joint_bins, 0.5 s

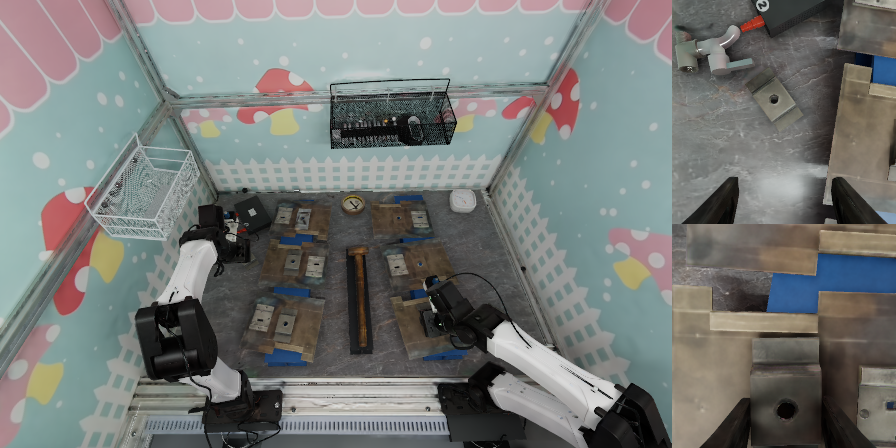R joints 32 54 30 -42 7 20, 191 -213 72, 40 9 -91, 18 -98 -2, 47. L joints 8 94 74 -46 4 8, 386 352 139, 41 0 -91, 1 -100 0, 67. Camera -94 45 906, 61 0 -80, -3 -100 -2

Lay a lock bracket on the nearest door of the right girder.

128 129 129 127 129 128 115 128 128 128 128 128 128 181
